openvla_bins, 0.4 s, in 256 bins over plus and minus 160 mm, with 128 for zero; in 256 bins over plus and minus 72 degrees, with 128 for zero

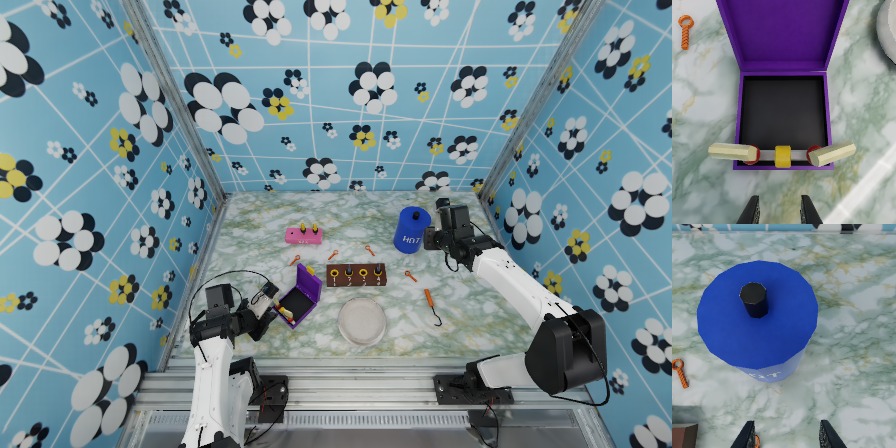R 303 33 862, 0 -12 99, 100 -1 0, 37. L -189 260 802, 44 9 89, 74 53 -42, 24. Camera 884, -1 -62 -78

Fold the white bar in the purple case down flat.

128 128 128 128 128 128 102 134 127 145 128 127 127 68
